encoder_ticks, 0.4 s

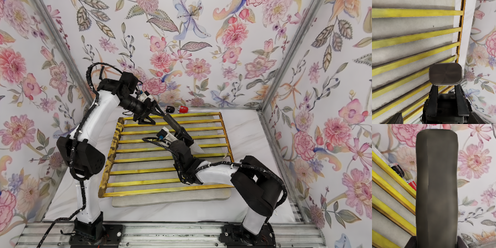R joints 52 100 52 38 48 -42, 377 -23 211, 99 6 -12, 13 -63 77, 31. L joints -15 120 132 -83 43 -28, 397 77 278, 6 -71 -70, 6 -70 71, 63. Camera -126 -41 842, 66 -1 -75, 0 -100 1
2639,3183,2636,2482,2592,1565,31,1874,3415,3551,1107,2538,1731,63

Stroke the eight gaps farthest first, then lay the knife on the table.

2655,3200,2653,2505,2611,1561,0,1867,3412,3547,1134,2556,1678,64
